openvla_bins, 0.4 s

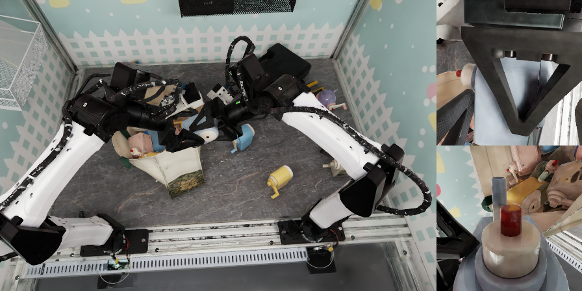R -42 -34 684, -82 42 40, 56 41 72, 56. L -55 -46 661, 83 14 55, 21 82 -53, 84. Camera 873, 0 -49 -87

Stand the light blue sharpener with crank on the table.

128 127 129 128 128 129 41 84 121 101 125 127 122 227
